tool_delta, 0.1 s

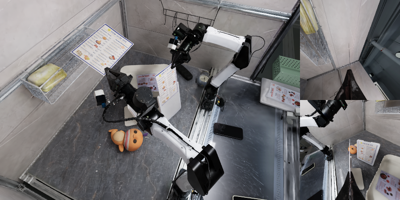R 114 632 688, -57 37 -73, -68 28 67, 0. L -157 468 484, -69 -38 62, 32 -92 -21, 0. Camera 955, 0 80 60, 100 0 0

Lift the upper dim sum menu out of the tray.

R464498516500500498499 L500500500500500500499
